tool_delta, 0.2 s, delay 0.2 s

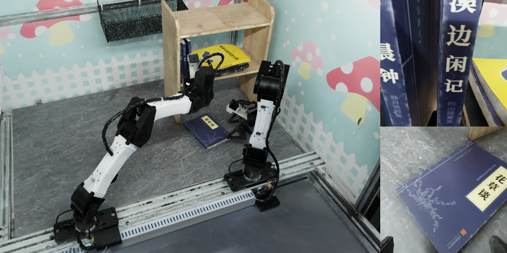R 180 960 1090, -81 58 9, 13 2 99, 92. L 8 758 1208, -33 3 94, 94 -9 33, 9. Camera 1018, 1 66 75, 100 -1 0

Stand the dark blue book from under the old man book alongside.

R500500500 L498497501503500500491
